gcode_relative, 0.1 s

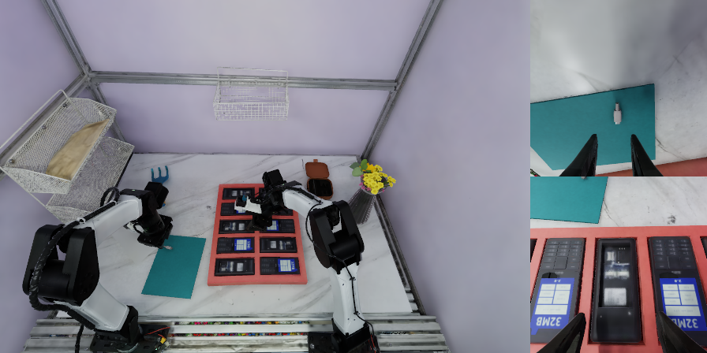R 374 -4 59, -6 67 -74, 100 7 -2, 67. L 276 284 59, -2 0 -100, 98 -22 -2, 32. Camera -98 -54 862, 65 0 -76, 3 -100 3

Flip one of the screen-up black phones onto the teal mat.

T1 G91 G1 X10.5 Y4.7 Z0.8 A-0.9 B-0.1 C-0.1 S67.1
T2 G91 G1 X0.0 Y0.0 Z0.0 A0.0 B0.0 C0.0 S32.5
